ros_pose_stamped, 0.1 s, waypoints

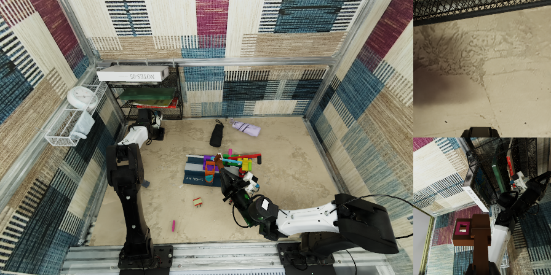R 225 8 255, 86 49 15, -7 41 -91, 12. L 560 316 78, 57 -14 -81, -21 -98 2, 14. Camera -109 69 863, 63 0 -78, -2 -100 -1
right_pose: {position: {x: 0.2247, y: 0.0082, z: 0.2549}, orientation: {x: -0.487, y: 0.431, z: -0.243, w: 0.719}}
right_gripper: {position: 0.0118}
left_pose: {position: {x: 0.5597, y: 0.3161, z: 0.0779}, orientation: {x: 0.946, y: -0.095, z: 0.307, w: 0.044}}
left_gripper: {position: 0.0137}

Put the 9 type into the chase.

right_pose: {position: {x: 0.2245, y: 0.0085, z: 0.2549}, orientation: {x: -0.489, y: 0.431, z: -0.243, w: 0.718}}
right_gripper: {position: 0.0059}
left_pose: {position: {x: 0.5550, y: 0.2718, z: 0.1203}, orientation: {x: 0.907, y: -0.117, z: 0.387, w: 0.116}}
left_gripper: {position: 0.0074}
